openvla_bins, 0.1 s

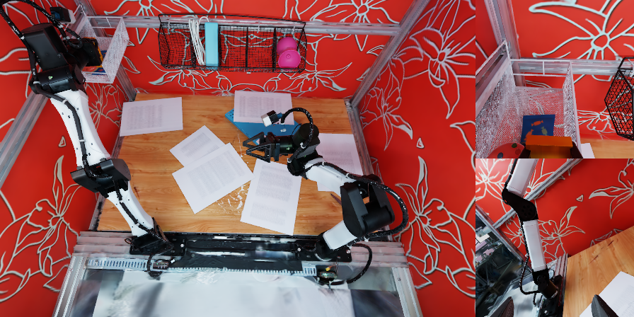R 34 -35 757, -99 7 -12, -14 -44 89, 60. L -452 -353 719, -4 -73 69, 100 -5 2, 30. Camera 939, 2 -47 -88

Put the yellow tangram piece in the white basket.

128 128 128 128 128 128 159 128 129 130 126 128 128 41
